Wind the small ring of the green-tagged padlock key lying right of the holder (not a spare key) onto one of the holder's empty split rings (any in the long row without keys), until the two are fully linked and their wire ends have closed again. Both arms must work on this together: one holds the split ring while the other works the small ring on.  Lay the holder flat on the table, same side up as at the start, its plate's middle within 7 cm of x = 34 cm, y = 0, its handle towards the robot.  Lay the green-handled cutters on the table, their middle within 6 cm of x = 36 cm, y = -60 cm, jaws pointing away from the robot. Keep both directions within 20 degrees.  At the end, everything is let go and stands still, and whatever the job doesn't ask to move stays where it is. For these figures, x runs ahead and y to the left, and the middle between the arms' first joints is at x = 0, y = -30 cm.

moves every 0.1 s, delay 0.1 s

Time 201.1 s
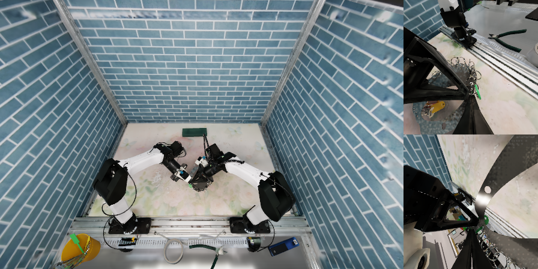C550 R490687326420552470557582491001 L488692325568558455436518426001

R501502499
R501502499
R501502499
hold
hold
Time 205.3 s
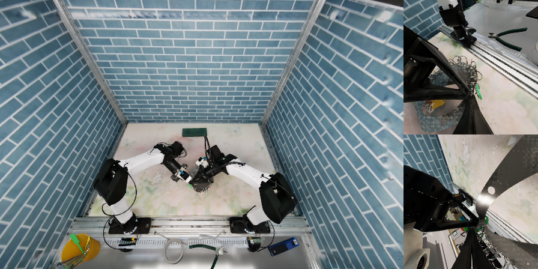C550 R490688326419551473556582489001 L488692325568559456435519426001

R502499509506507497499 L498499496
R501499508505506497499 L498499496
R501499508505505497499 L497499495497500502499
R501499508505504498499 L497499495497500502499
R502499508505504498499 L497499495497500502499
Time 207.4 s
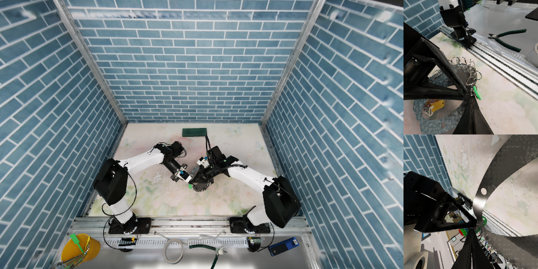C550 R490688327419555478558581489001 L488692325568558455436518426001

R500498505 L499500497
R500498505 L499500497
R500498505 L499500497
R500498505 L499500497
R500498505 L499500497
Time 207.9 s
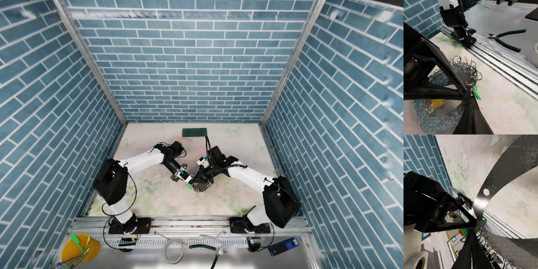C550 R490688327419555478558581489001 L488692325568558455436518426001

R500498505 L499500497
R500498505 L499500498
R500498505 L499500497
R500498505 L499500497
R500498505 L499500498
R500498505 L499500498
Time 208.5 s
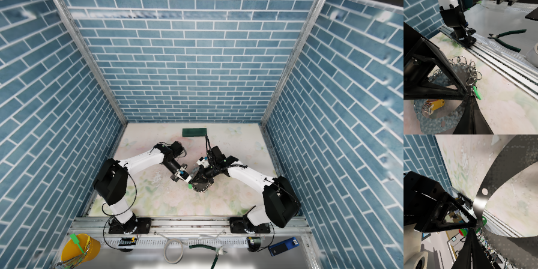C550 R490688327419555478558581489001 L488692325568558455436518426001

R500498505 L499500498
R500498505 L499500498
R500498505 L499500498
R501498505 L499500498
R501497505504504500499 L499500497
R502497506506508499499 L499500497
R502496507508511497499 L499501497
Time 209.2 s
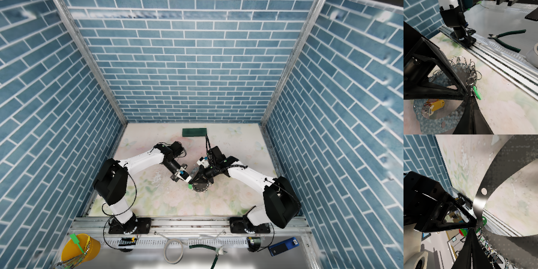C550 R490688327419555481557581489001 L488691325568558455436517425001

R502497508508513496499 L498502498
R502498509508514496499 L498503498500500503499
R502499509507514497499 L498504499
R503499509507514497499 L498504500
R503499510508515498499 L498504500
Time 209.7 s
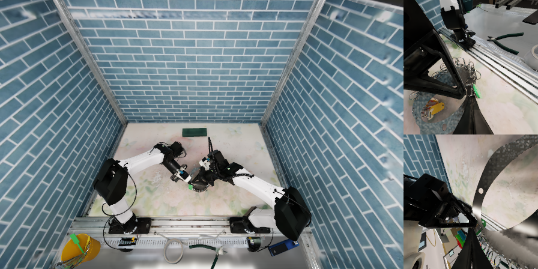C550 R491687326419559497559580489001 L488691324568557454436516425001

R503499509508515498499 L498504500
R503499509509515498499 L498504500
R503499510508515498499 L498504500
R503498510508515499499 L498503500
R503498509506511499499 L498503500
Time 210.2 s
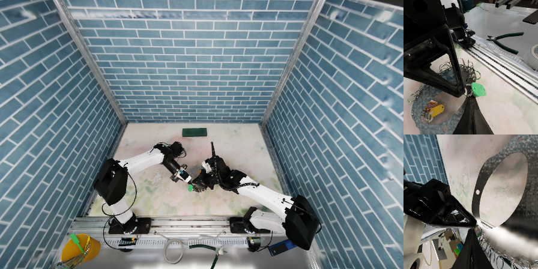C550 R491686326421560514559580488001 L487691324567558454436516425001

R503498509504508500499 L499503500
R503499509502505499499 L499503500
R502499509502504499499 L499503499
R502498508503504499499 L499503499
R502498508503504499499 L499502499
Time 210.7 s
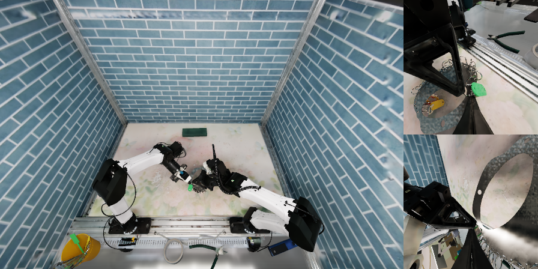C550 R492687326422560518558580487001 L487691324567558455436516425001

R502498508503503500499 L499502499
R502497508502503500499 L499502499
R502497508502503500499
R502497508502503500499
R502497508503503500499
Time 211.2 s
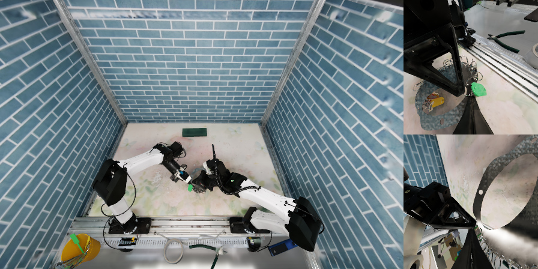C550 R492687326422560519558580486001 L487692324567559455436516425001

R502497508503503500499
R502497508503503500499
R502497508503503500499
R502497508503503500499
R502497508503503500499
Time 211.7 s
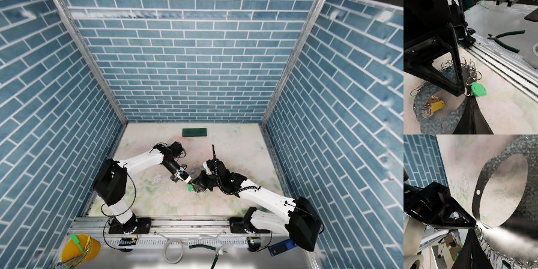C550 R492687326422560519558580486001 L487692324567559455436516425001

R502497508503503500499
R502497508503503500499
R502497508503503500499
R502496508503503500499
R502496508503503500499
R502497508503502500499
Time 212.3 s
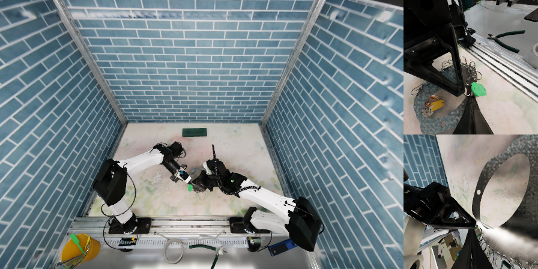C550 R492687326422560519558580486001 L487692324567559455436516425001

R502496508503502500499
R502496508503503500499
R502496508503503500499
R502496508503503500499
R502496508503503500499
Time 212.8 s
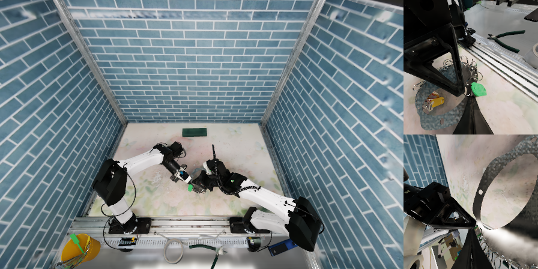C550 R492687326422560519558580486001 L487692324567559455436516425001

R502497508503502500499
R502497508503502500499
R502496508503503500499
R502496508503503500499
R502497508503502500499
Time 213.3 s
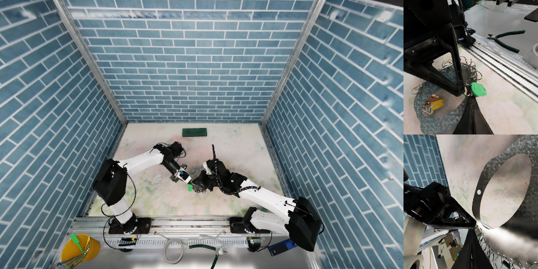C550 R492687326422560519558580486001 L487692324567559455436516425001

R502496508503502500499
R502496508503502500499
R502496508503503500499
R502496508503502500499
R502496508503502500499
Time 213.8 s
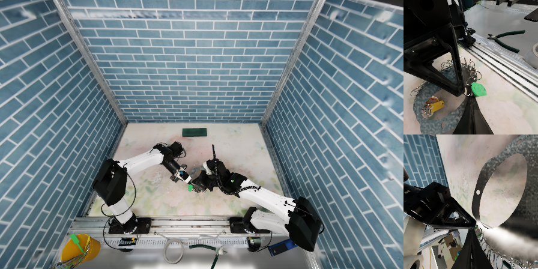C550 R492687326422560519558580486001 L487692324567559455436516425001

R502496508503502500499
R502497508503502500499
R502496508503502500499
R502496508503502500499
R502496508503502500499
R502496508503502500499
R502496508503502500499
R502496508503502500499
R502496508503502500499
R502496508503502500499
R502496508503502500499
R502497508503502500499
R502496508503502500499
R502496508503502500499
R502496508503502500499
R502496508503502500499
R502496508503502500499
R502497508503502500499
R502497508503502500499
R502496508503502500499
R502496508503502500499
R502496508503502500499
R502497508503502500499
R502496508503502500499
R502496508503503500499
R502496508503502500499
R502496508503502500499
R502496508503502500499
R502496508503502500499
R502496508503502500499
R502496508503502500499
R502496508503503500499
R502496508503502500499
R502496508503502500499
R502496508503502500499
R502496508503502500499
R502496508503503500499
R502496508503502500499
R502496508503502500499
R502496508503502500499
R502496508503502500499
R502496508503502500499
R503496509506505499499 L500500500500498500499
R504496509509508498499 L501499500500495499499
R504495509511511498499 L501498500500493499499
R505494510511513498499 L502497501500491499499
R506495512511515498499 L503498503500491499499
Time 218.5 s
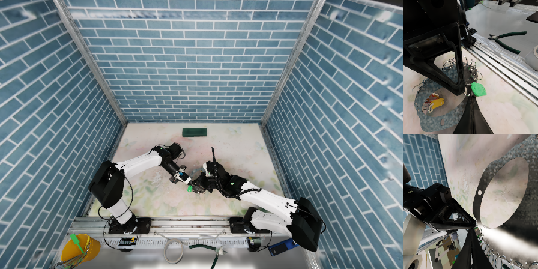C550 R491687325424559525559580489001 L487692323570558458440516422001

R507496513511516497499 L503499504501490499499
R508496513511516497499 L504499505501490499499
R508496514511516497499 L504498506502490499499
R509496514511517497499 L505498506502490499499
R509496514511517497499 L506498506502490498499
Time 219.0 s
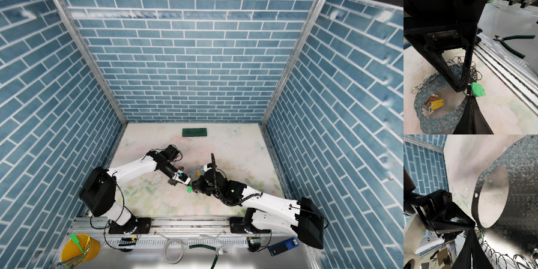C550 R491687324429558539560580491001 L486692322574559466449515415001

R510495514511517497499 L506498506502490498499
R509493514512518498499 L507498507502490498499
R509492515513518499499 L507497507502490498499
R509492515513518499499 L507497507502491498499
R508490515513518499499 L509495506503491497499
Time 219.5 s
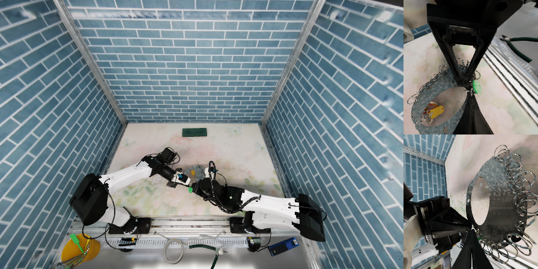C550 R492688323437557553562578491001 L485693322576561475460513409001

R506489515512518499499 L510494506504492496499
R506490515510515500499 L510494507503494495499
R506489516507512502499 L510493508503496495499
R506488515506510502499 L511492508503499494499
R505489513505508502499 L510492506503500495499
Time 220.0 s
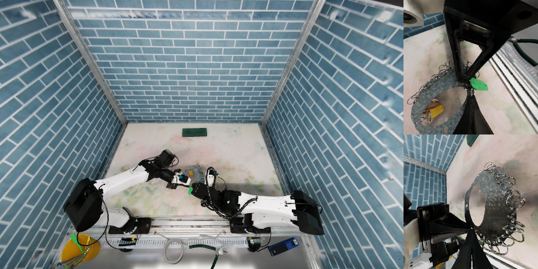C550 R492688324443554562564577492001 L485693322577561482468513406001

R504489512504508502499 L509493505503501495499
R504490512504507502499 L509493504503501495499
R503490510504506502499 L508494503503501495499
R502491508503505502499 L507495501502502496499
R501492507502504502499 L505496499501502497499
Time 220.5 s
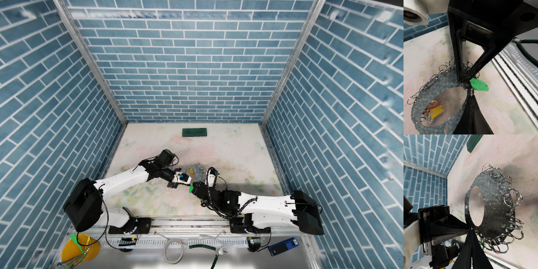C550 R493687325446552566563577491001 L486692324578560484469516406001

R500493506502503502499 L504497498
R499494505 L503497497
R499494504 L503497497
R499494504 L503498496
R499494504 L503498496
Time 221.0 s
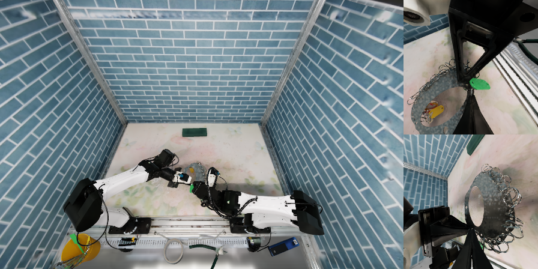C550 R493687326446551567563577491001 L486692324579560485469517406001

R499494504 L503498496
R499494504 L502498496
R499494504 L502498496
R499494504 L502498496
R498495503 L502498496
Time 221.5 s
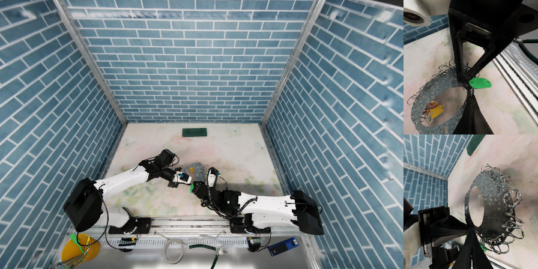C550 R494687326446551567563577491001 L486692324579560485469517406001

R498495503 L502498496
R498494503 L502498496
R498494503 L502498497
R498495503 L502498497
R498496502 L501499497
R498496501500501501499 L501499497
R497497501 L501499497500501499499
R497497500 L501499498
R497498499 L500500498
R497498498501500500499 L500500498
R496499498
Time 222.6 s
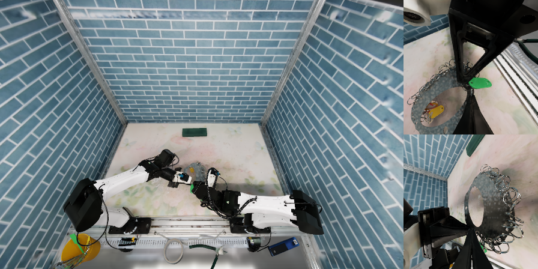C550 R494687326447551568563577490001 L486692324579560485469517406001

R496499498
R496499498
R496498498
R497498498
R497498498
R497498498
R497498498
R497498499
R497498499
R497497499
R497497499 L501498499
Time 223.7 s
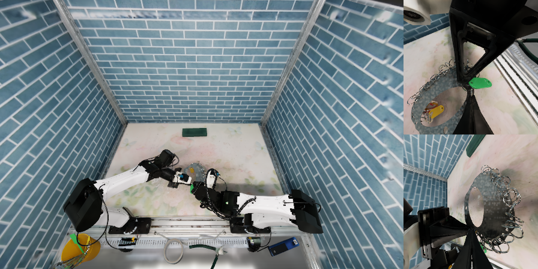C550 R493687326448551568563577490001 L486693324579560485469517406001

R497498499
R497498499
R497498499
R498497498
R499497497
R501497496
R501496496
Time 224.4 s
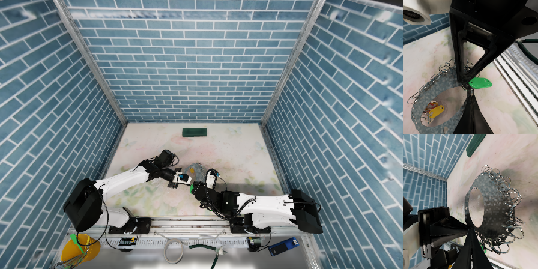C550 R493687325448551569564577491001 L486692323579559484469517407001

R502496495500500500499
R503496495
R503497496 L500500502
R503498497 L500501503
R502498497 L500501503502498501499
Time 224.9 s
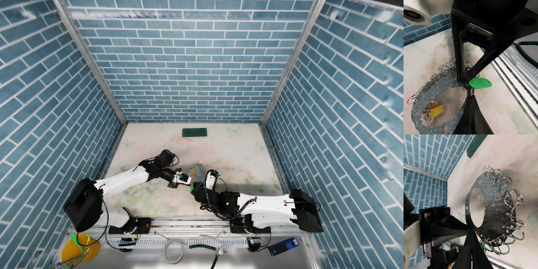C550 R494686324449551569564576491001 L486692323580558483468516407001

R502499497 L499502503502498501499
R502499498 L499502503502498501499
R502499498 L499502503502498501499
R502499498 L499502503502498502499
R501499498 L498502504501498502499
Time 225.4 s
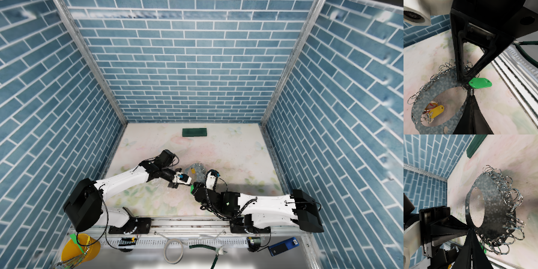C550 R494686324449551569564576491001 L487691323580557483468518407001

L497503504501498502499
L497504504500498502499
L497504503500498503499
L497504503500498502499
L497504503500498502499
L497504503500498502499
L497504503500498502499
L498504502
L498504502
R498501499 L498504502
R496500500 L498503502
R494499501 L498503501
R492499501 L499503501
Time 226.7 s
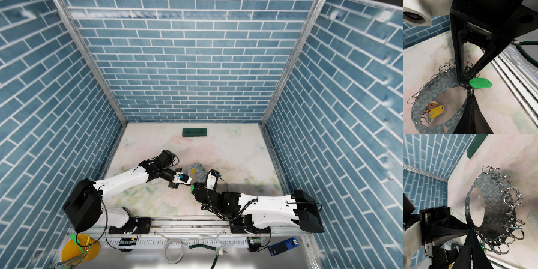C550 R494686324449551569564577491001 L487691323580557483468518407001

R490498502 L499503501
R488496503
R487494503
R486491503 L501498500
R487490503500500504499 L502497500
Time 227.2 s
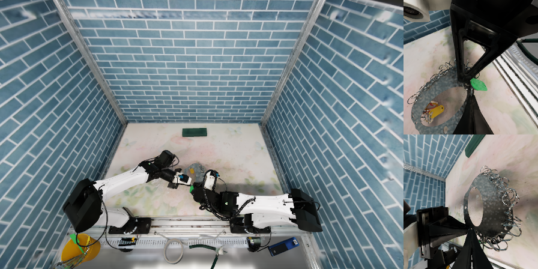C550 R493687324451553569566574490001 L486693323578560484469517406001

R487490503500500504499 L503497500
R488489503501500505499 L503496500
R488489503501499505499 L503496500
R489489503501499505499 L503496500
R488489503501499505499 L503496500
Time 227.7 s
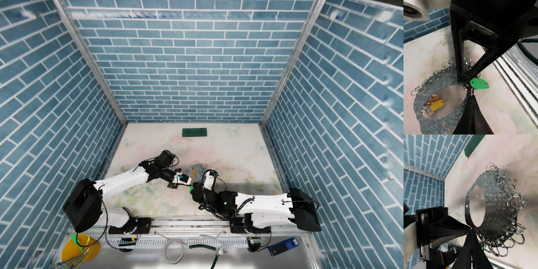C550 R493687324451554569567574490001 L486693323578560484469516406001

R489489503501499505499 L503497500
R489490502501499505499 L503497500
R491491500501499505499 L503497500
R493493500500499504499 L502498499
R493493500500499504499 L502498499
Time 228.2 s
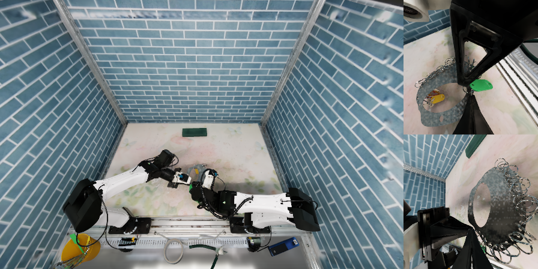C550 R492687325451553569566574490001 L486692324579559485469517406001

R493493499500499504499 L502498499
R494493499500499504499 L502498499
R494494499500499504499 L502498499
R494494499500499504499 L502498499
R494494499500499504499 L502498499
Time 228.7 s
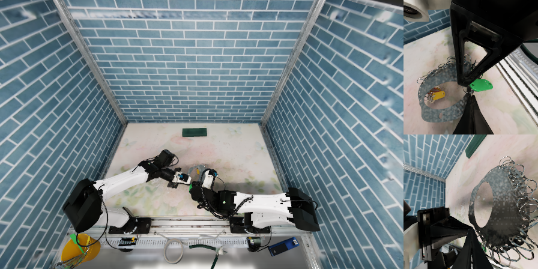C550 R492687325451553569566574490001 L486692324579559485470517406001

R494494499500499504499 L502498499
R495494499500499504499 L502498499
R495494499500499503499 L502499499
R495494499500499503499 L502499499
R495494499500499503499 L502498499
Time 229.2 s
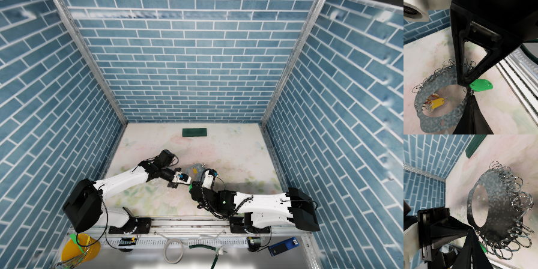C550 R492687325451553569566574490001 L486692324579559485470517406001

R495494499500499503499 L502499499
R495494499500499503499 L502499499
R495494499500499503499 L502499499
R495495499500499503499 L502499499
R495495499500499503499 L502499499
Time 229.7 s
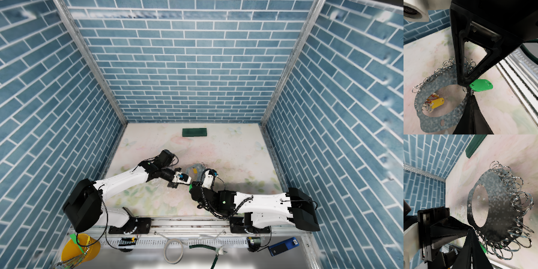C550 R492687325451553569566574490001 L486692324579559485470517406001

R495495499500499503499 L502499499
R495495499500499503499 L502499499
R495495499500499503499 L502499499
R495495499500499503499 L502499499
R495495499500499503499 L502499499
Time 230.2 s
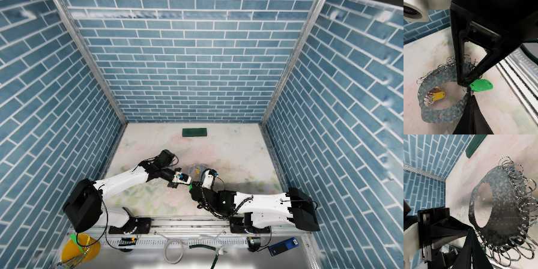C550 R492687325451553569566574490001 L486692324579559485470517406001

R495495499500499503499 L502499499
R495495499500499503499 L502499499
R495495499500499503499 L502499499
R495495499500499503499 L502499499
R495495499500499503499 L502499499
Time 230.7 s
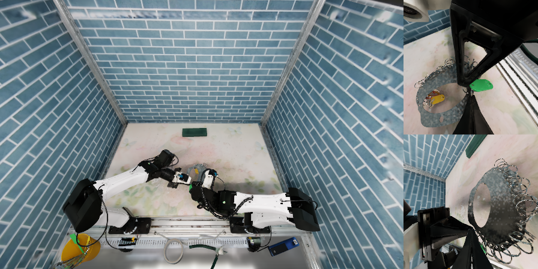C550 R492687325451553569566574490001 L486692324579559485470517406001

R495495499500499503499 L501499499
R495495499500499503499 L502499499
R495495499500499503499 L502499499
R495495499500499503499 L501499499
R495495499500499503499 L502499499
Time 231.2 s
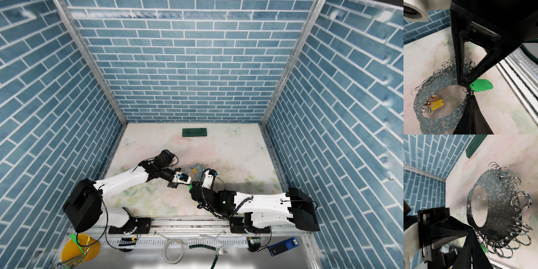C550 R492686325451553569566574490001 L486692324579559485470517406001

R495495499500499503499 L502499499
R495495499500499503499 L502499499
R495495499500499503499 L502499499
R495495499500499503499 L502499499
R495495499500499503499 L501499499
R495495499500499503499 L502499499
R495495499500499503499 L502499499
R495495499500499503499 L502499499
R495495499500499503499 L502499499
R495495499500499503499 L502499499
R495495499500499503499 L502499499
R495495499500499503499 L502499499
R495495499500499503499 L501499499
R495495499500499503499 L502499499
R495495499500499503499 L502499499
R495495499500499503499 L502499499
R495495499500499503499 L502499499
R495495499500499503499 L502499499
R495495499500499503499 L502499499
R495495499500499503499 L502499499
R495495499500499503499 L502499499
R495495499500499503499 L502499499
R495495499500499503499 L502499499
R495495499500499503499 L502499499
R495495499500499503499 L501499499
R495495499500499503499 L502499499
R495495499500499503499 L502499499
R495495499500499503499 L502499499
R495495499500499503499 L502499499
R495495499500499503499 L502499499
R495495499500499503499 L502499499
R495495499500499503499 L502499499
R495495499500499503499 L502499499
R495495499500499503499 L502499499
R495495499500499503499 L502499499
R495495499500499503499 L502499499
R496495499499500504499 L502499499
R495495499499500504499 L502499499
R495495499499500504499 L502499499
R495495499500499503499 L502499499
R496495499500499503499 L502499499
R496495499499500504499 L502499499
R495495499499500504499 L502499499
R496495499499500504499 L502499499
R496495499500499503499 L502499499
R496495499500499503499 L502499499
R496495499499500504499 L502499499
R496495499499500504499 L502499499
R496495499499500504499 L501499499
R496495499499499503499 L502499499
R496495499500500503499 L502499499
R496495499499500503499 L501499499
R496495499499500504499 L502499499
R496495499499500504499 L502499499
R496495499500500503499 L502499499
R496495499500499503499 L502499499
R496495499499500503499 L501499499
R496495499499500504499 L501499499
R496495499499500504499 L501499499
R496495499499500503499 L502499499
R496495499499500503499 L502499499
R496495499500500503499 L502499499
R496495499499499503499 L502499499
R496495499499500503499 L501499499
R496495499499500503499
R496495499499500503499 L502499499
R496495499499500503499 L502499499
R496495499499500503499
R496495499500500503499
R496495499500500503499 L502499499
R496495499499500503499 L502499499
R496495500499500503499 L501499499
R496495500499500503499 L502499499
R496495499499500503499 L502499499
R496495499499500503499 L501499499
R496495499499500503499 L501499499
R496495499499500503499 L501499499
R496495499499500503499 L502499499
R496495499500500503499 L502499499
R496495499499500503499 L501499499
R496495499499500503499
R496495499499500503499
R496495499499500503499
R496496499499500503499 L502499499
R496495499500500503499 L502499499
R496495499499500503499 L502499499
R496496499499500503499
R496495499499500503499
R496495499500499503499
R496495499499500503499
R496495499499500503499 L502499499
R496495499499500503499
R496495499499500503499
R496495499499500503499 L502499499
R496495499499500503499 L502499499
R496496499499500503499 L501499499
R496495499499500503499
R496495499499500503499 L502499499
R496495499499500503499 L502499499
R496495499499500503499 L502499499
R496496499499499503499
R496495499500500503499 L502499499
R496496499499500503499
R496495499499500503499
R496496499499500503499
R496495499499500503499
R496495499499500503499
R496495499499500503499
R496495499500500503499
R496496499499500503499
R496496499499500503499
R496496499499500503499 L502499499
R496495499500500503499
R496495499500499503499
R496496499499500503499 L502499499
R496496499499500503499
R496496499499500503499 L502499499
R496496499499500503499 L502499499
R496496499499500503499 L502499499
R496495499499500503499
R496496499500500503499
R496496499500500503499
R496496499499500503499
R497496500499500503499
R497496500499500503499
R496496499499500503499 L502499499
R496496499499500503499
R496496499499500503499
R496496499499500503499
R496496499499500503499
R496496499499500503499
R496496499500500503499
R496496499500500503499
R497496499499500503499
R497496500499500503499
R497496500499500503499
R496496499499499503499
R496496499500500503499
R496496499500500503499
R497496499499500503499
R497496500499500503499
R497496499499500503499
R496496499500500503499
R497496499500500503499
R497496499500500503499
R497496500500500503499
R497496500500500503499
R497496500500500503499
R497496500500500503499
R498497500500500502514
R498498500500500502509
R500500500500500500506
R516526497498500487500 L497501508502497501499
R522534493497500482500 L496503511504496503499
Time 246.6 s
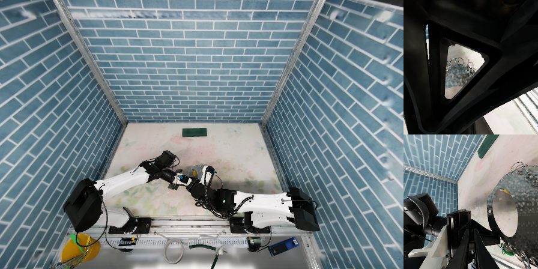C550 R486677327443542571553584493010 L488691320580556480466515407001

R524531489497500482500 L496503510504496503499
R527529487497500482500 L496503510504496503499
R529526485497500482500 L497503509503497503499
R530526485497500481500 L498502507503498502499
R531527486497501481500 L499501504
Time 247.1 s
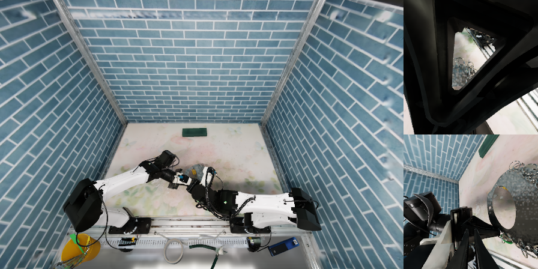C550 R487675324442541571552585493010 L487692322580558483467517407001

R530529490497501480500 L499501502
R529531493498501480500
R527532495498501480500
R526532496499501481500
R526532496499501481500
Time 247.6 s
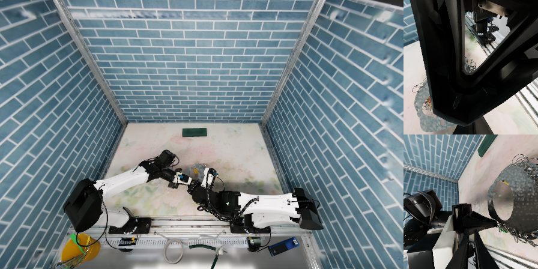C550 R488674323443543570553585492010 L487692323579559484468518407001

R526532496499501481500
R525532496499501481500
R524533497498500482500
R521534497498500482500 L501499499
R519534497497499483500 L501498499
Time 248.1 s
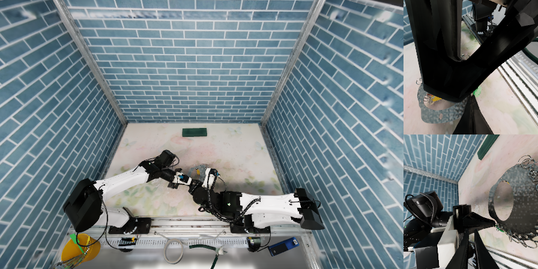C550 R490674322445543571554584492010 L486693323579560484468518407001

R516530497497499484500 L501498499
R513523497498499487500 L501498499
R509517498498499490500 L501498499
R507513498498499492500 L501498499
R504509498499499495500 L501498499
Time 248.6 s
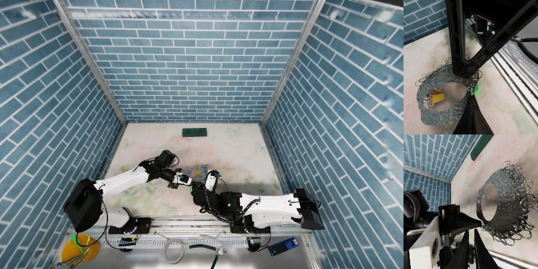C550 R494680322450550571563577491010 L486693323579560484468518407001

R501506499499499497500 L501498499
R500503499 L501498499
L501498499
L501498499
hold
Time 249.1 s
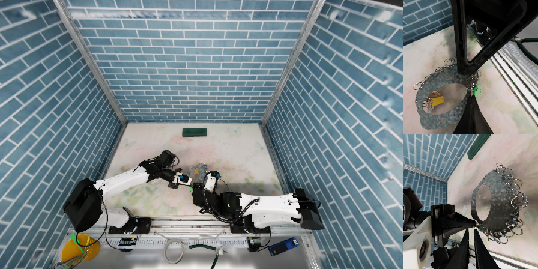C550 R494682321451552570566575490010 L486692323579559484468518407001

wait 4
R499498500
R499498500
R501500495
R502501491
R504502488
R505500492
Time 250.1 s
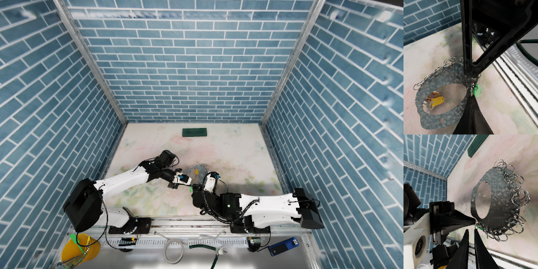C550 R493683319449553568566574492010 L487692323579559483468517407001

R507499495501504501500
R508498496501504501500
R508499494501504501500
R508499494501504501500
R509500494502504501500
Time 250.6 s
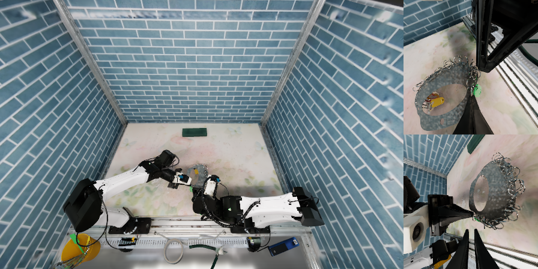C550 R494683315449553567566575492010 L487692323579559484468517407001

R508500498502504501500
R508499501502504501500
R507497503502504501500
R506496503502504501500
R505497503502504500500
